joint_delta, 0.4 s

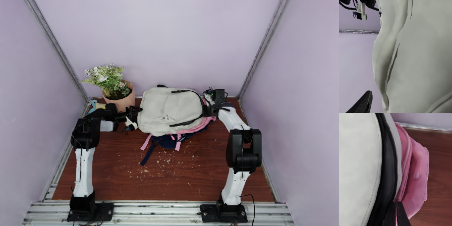R joints 2 109 87 -28 -5 -7, 508 -281 143, 62 9 -78, 15 -99 0, 0. L joints -2 142 86 44 70 101, 535 129 89, 29 -95 -6, -4 6 -100, 65. Camera -120 -71 876, 64 2 -77, 1 -100 -1

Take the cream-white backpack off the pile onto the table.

R529508505505516525500 L477502497514469491499
